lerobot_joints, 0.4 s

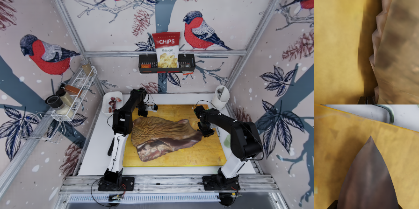R joints 15 100 66 -57 18 91, 301 -277 56, 5 -30 -95, -97 -24 2, 51. L joints -13 143 131 -78 12 74, 459 159 43, -6 -18 -98, -100 -5 7, 0. Camera -126 62 876, 65 0 -76, -1 -100 -1
{"right_j1.pos": 14.6, "right_j2.pos": 100.3, "right_j3.pos": 66.2, "right_j4.pos": -57.0, "right_j5.pos": 18.5, "right_j6.pos": 90.8, "right_grip.pos": 60, "left_j1.pos": -12.6, "left_j2.pos": 143.3, "left_j3.pos": 131.2, "left_j4.pos": -77.9, "left_j5.pos": 11.6, "left_j6.pos": 73.6, "left_grip.pos": 0}

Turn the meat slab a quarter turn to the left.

{"right_j1.pos": 12.6, "right_j2.pos": 106.2, "right_j3.pos": 74.1, "right_j4.pos": -48.8, "right_j5.pos": 22.4, "right_j6.pos": 78.1, "right_grip.pos": 38, "left_j1.pos": -10.6, "left_j2.pos": 144.2, "left_j3.pos": 130.2, "left_j4.pos": -83.6, "left_j5.pos": 16.4, "left_j6.pos": 68.5, "left_grip.pos": 0}
